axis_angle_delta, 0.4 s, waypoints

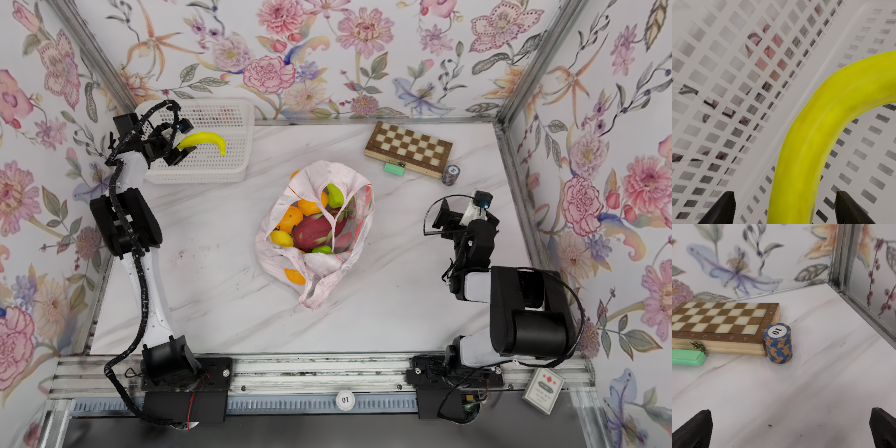R 375 -355 106, 94 -17 -29, -21 -97 -10, 95. L 661 416 38, 73 -39 -57, -68 -55 -49, 62. Camera -89 -37 931, 46 0 -89, -1 -100 -1

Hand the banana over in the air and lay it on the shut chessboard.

right position: 0.0 0.0 0.0
left position: 0.5 -0.6 -0.6; rotation: 0.00 0.68 0.73 1.1; gripper: 5.7
